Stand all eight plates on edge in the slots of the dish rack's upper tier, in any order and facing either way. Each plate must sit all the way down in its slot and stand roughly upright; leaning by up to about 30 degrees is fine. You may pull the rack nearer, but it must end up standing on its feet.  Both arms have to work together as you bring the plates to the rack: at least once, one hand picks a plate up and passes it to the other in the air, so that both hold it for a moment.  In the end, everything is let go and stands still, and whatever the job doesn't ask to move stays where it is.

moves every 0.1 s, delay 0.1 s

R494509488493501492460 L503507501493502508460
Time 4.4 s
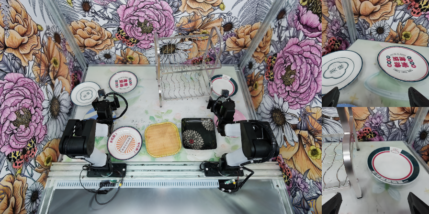C560 R587712391509532594600498491093 L419708389472524593596504528093

R489518476487501483460 L505514502487504517460
R474518461483498475466 L510517506482507525466
R467515453482496470486 L514513511480510529486
R461509449484493468493 L516510515480511531493
R461508448486492468500 L516509515481511531500
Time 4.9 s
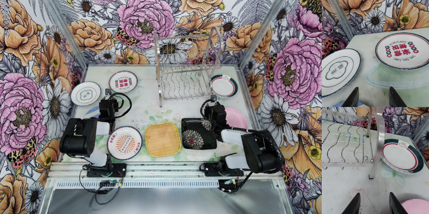C560 R571715379507542590596473505040 L423713392473534590594531516040

R464509447488490468500 L515511514481511531500
R467508447489489468500 L515511513481511530500
R469503449492488469500 L514509513481511530500
R468497452494487470500 L515507514482511530500
R468492453497487473500 L515507514482511530500
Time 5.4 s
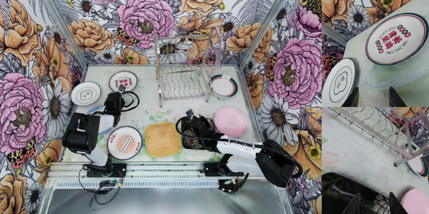C560 R548717357499551586575444535040 L431716398474544586578562492040

R470492453498486473500 L514509513482511530500
R473495452499485472500 L514508512482511530500
R475495451500485472500 L513508512482511530500
R475493450501484473500 L514507513483511529500
R475491449502484474500 L514506514484511528500
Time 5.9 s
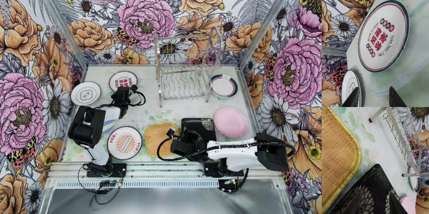C560 R529716336489556582540427555040 L438719404471552580550580466040

R472492447503484474500 L514504514487510525500
R470495446504483475500 L514503513489509522500
R469501450505485477500 L513501513492507516500
R470506455505486480500 L513499513495505512500
R476510466505490483500 L508497509497503507500
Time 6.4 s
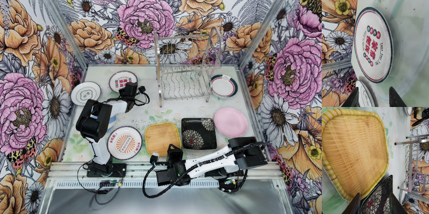C560 R512716314483559579507421561040 L444721409468555577527583452040

R480511473505492487500 L504497506499502505500
R491506485504496491500 L501497503499500503500
R499501494503499494500 L500497503
R504497500503500496500 L501497504
R504496501502500497500 L501497504
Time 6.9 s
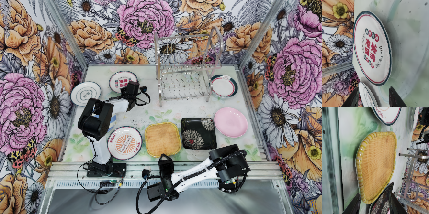C560 R504721305482559579492419558040 L446721410467556576522583449040

R503496501502500497500 L501497504
R503496501502500497500 L501499502
R503497501502500497500
R502498501
hold
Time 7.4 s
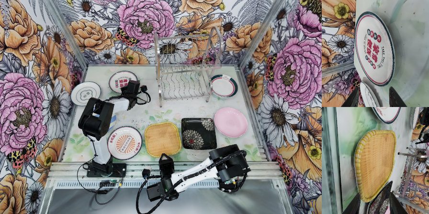C560 R505720305484558580491419558040 L446720411466555576522583449040

hold
hold
hold
hold
R499509502 L500509502
R500519504 L500519504
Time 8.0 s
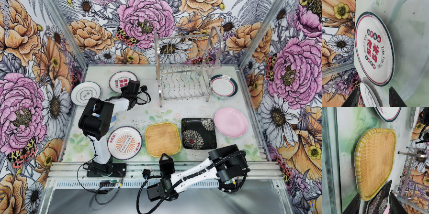C560 R505720305485558580489419557040 L446721411466555576522583449040

R501527508 L499525507501501500500
R503531511 L498525509
R502527513 L497519511503501499500
R499523515500499502500 L496516513503501499500
R497518517 L494511516503501499500
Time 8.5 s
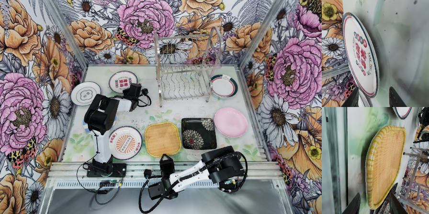C560 R506729307485558580489418557040 L446731413466556575519583447040

R495514518 L492505519503501498500
R494509519 L491498521504501498500
R495506518 L491497518503501498500
R497504513501498500460 L494497513502501498460
R498502507501498500460 L497498508502501498460
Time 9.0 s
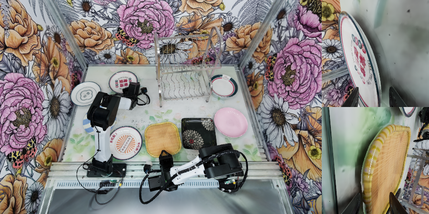C560 R505733313484558580490419557017 L444733418466555576519583448017

R499500504501498500483 L498498504502501498483
R501501503500499500491 L497495504503500498496
R502501503500499499491 L497494505503500498500
R502501504500499499491 L497494505503500498496
R503491501502499499491 L498484503503499498496
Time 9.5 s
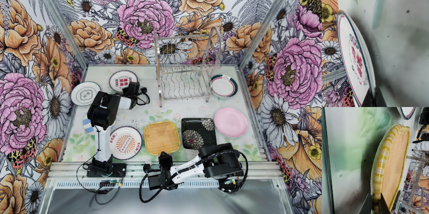C560 R504733314483557580490418556010 L444734418467556576519583447005

R503480499504500500491 L499474500503499499496
R503470496505500501491 L501464498503499499496
R502462496507501502491 L501455496503499499496
R497455494508500505491 L503448497504499499496
R496451494510501507491 L504444498506499498496
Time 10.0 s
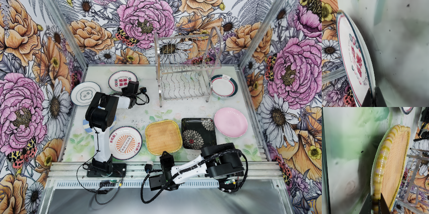C560 R506730313485557581486418555010 L444731417467558574519581444005

R498460499510501506491 L504454500506499498496
R499469502508501505491 L502465501506498498496
R499477504507501505491 L502474502505498498496
R497479503506501505491 L502478502505498498496
R496479503506500506491 L502476504506498498496
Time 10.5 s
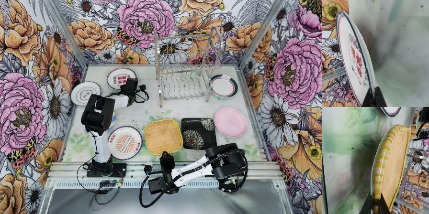C560 R506724312485554583486416552010 L443725416467559574518581444005

R495479502506500506491 L503475505507498498496
R495481502505500506491 L502475505507498498496
R495487501504500504491 L502479504506499499496
R498494500 L501487503504499499496
L501497501
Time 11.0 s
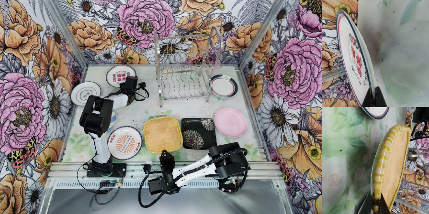C560 R505719312482549585491413548010 L444719417467556576521583448005

L500502500
L500503500
L500503500
L500503500
L500503500
L500503500
L500503500
L500503500
L500503500
L508495499499502495496
L517486497499504490496
L526464497501506482496
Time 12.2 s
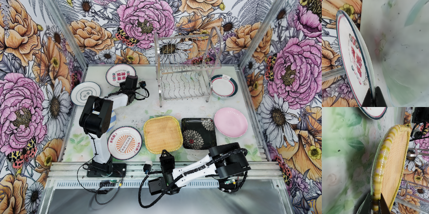C560 R505718312482548586491412547010 L444718417468555577522583449005

L533441498504508475496
L533419499508508470496
L531410499510507468496
L528413495509507469496
L525421491506507470496
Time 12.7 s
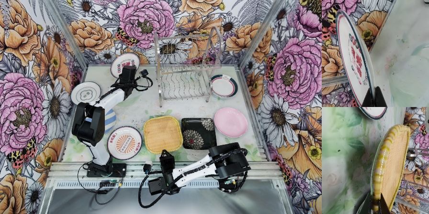C560 R505718312482548586491412547010 L455688419491550586546579459005

L524426489506508472496
L525425489506508474496
L527422489508508475496
L529418490510509477496
L533417488511509478496
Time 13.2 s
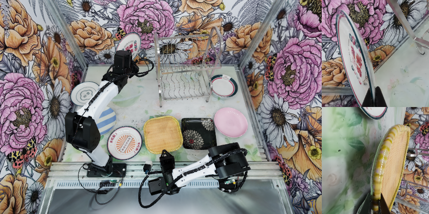C560 R505718312482548586491412547010 L462662419508540591565567465005

L537417487512510479496
L541419486512511480496
L541422487513511481496
L544430488511510481496
L547440491510509482496
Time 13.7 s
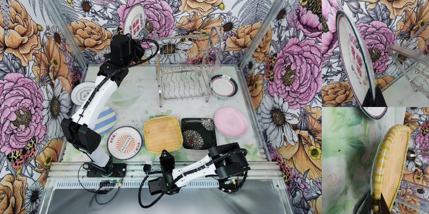C560 R505718312482548586491412547010 L477622414524513596580554473005

L552452492507509481496
L554460492505508480496
L559470490501507476496
L564476488498507473496
L569499488492507473496
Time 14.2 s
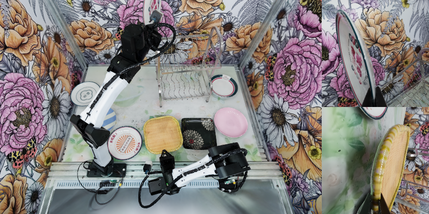C560 R505719312482548586491412547010 L500603409535495593589532468005

L572519491487508475496
L563540497483507481496
L555549502482506486496
L540547504485504492496
L531541502488503496496
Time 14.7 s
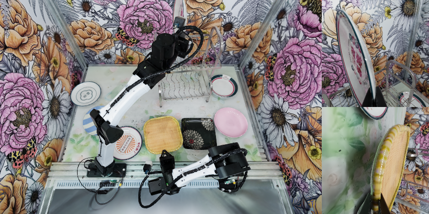C560 R505719312482548586491412547010 L524613404543500590590505457005

L517528502492502499496
L511521503495502501496
L508518504496502502496
L507518505497502503496
L507518505497502504496
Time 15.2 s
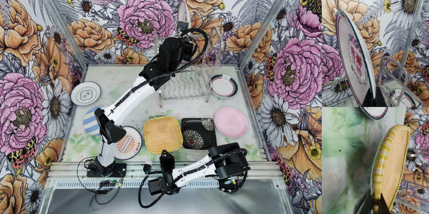C560 R505719312482548586491412547010 L528617404543503590590497457005

L508518505498502504496
L507518504498502504496
L506514503498502504496
L504507502
L502499499
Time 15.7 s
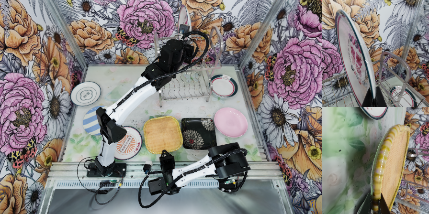C560 R505719312482548586491412547010 L530623406543508590590498457005

L499494498
L498492497
L497492498
L498492498
L497492498
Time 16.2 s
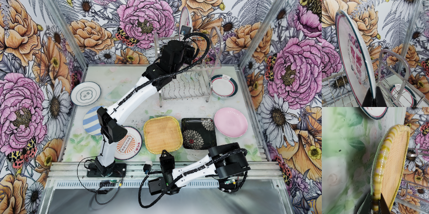C560 R505719312482548586491412547010 L531624405544508589590499455005

L497492498
L498492498
L498493498
L498494498
L499498499
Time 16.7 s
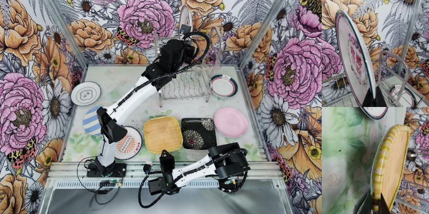C560 R505719312482548586491412547010 L531622405545507589589499455005

hold
hold
L498499500
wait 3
L500509500498500499496
L501519501496500499496
L502528502495500499496
L503529502495500498496
L502524501496500496496
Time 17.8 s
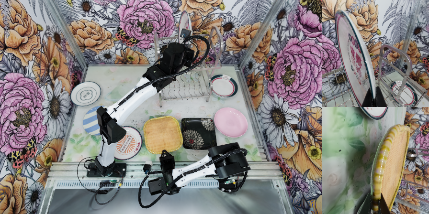C560 R505719312482548586491412547010 L531632406544514589590500456005

L501516500497500495496
L500509499498500496496
L499503499499500496496
L499499498500500496496
L498501498499500497496
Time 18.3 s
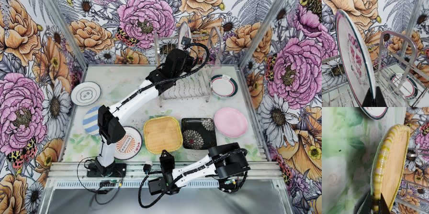C560 R505719312482548586491412547010 L532640406544519588589499455005

L498502498
L498503498499500498496
L498502498
L498502499499500498496
L498504499499500499496
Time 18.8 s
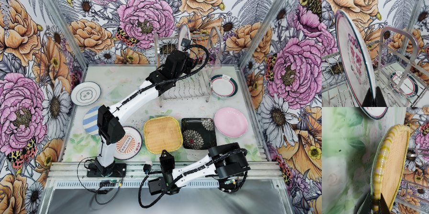C560 R505719312482548586491412547010 L532643406544520587589499455005

L499507499498500499496
L499506499
L499504499
L499504499
L499504499
L499503499
L499503499
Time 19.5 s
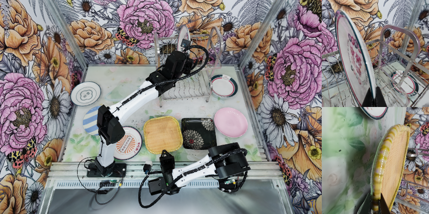C560 R505719312482548586491412547010 L532644406544521587589500455005

L500502499
L500502499
hold
hold
L500502500
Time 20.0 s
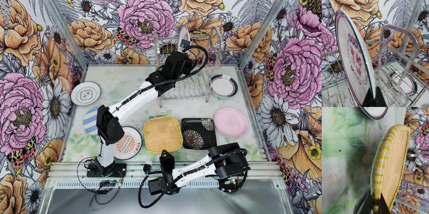C560 R505719312482548586491412547010 L532644406544521587589498455005

L500502500
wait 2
L500502500
hold
L500502500500500501514
L500502500500500501513
L500502500500500501511
L500505501
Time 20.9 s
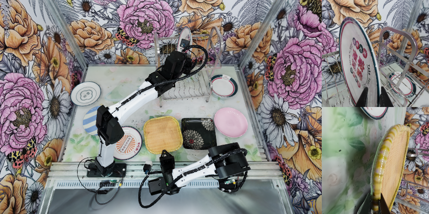C560 R505719312482548586491412547010 L532642406545519587589497455017

L500507501
L500508501
L494505492498499503500
L487503482498498503500
R504486503497500502491 L473503472499499509500
R509472506494501504491 L462501468499499513500
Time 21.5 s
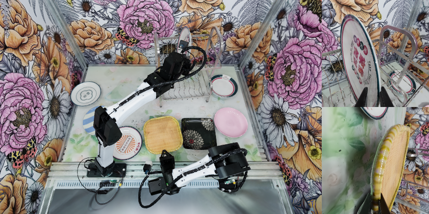C560 R505719312482548586491412547010 L528643402544521587589498455017

R514448510490502511491 L447499472501499518522
R519430514489503516491 L436499479501498521522
R522423516488503519491 L429506487501497523512
R521424515488502520491 L424512495500496525500
R517425513487500521491 L426521497499496526500
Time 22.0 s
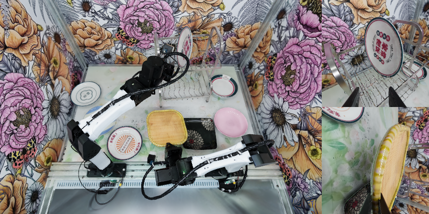C560 R511694317474555580511420559010 L502637392536525590590517460039

R515426512487498523491 L430525495497497526500
R514424512487496525491 L436529495496498524500
R513423512487495527491 L441528495496498521500
R512420512488493530491 L453527496495497517500
R510417511489491532491 L462526497495497513500
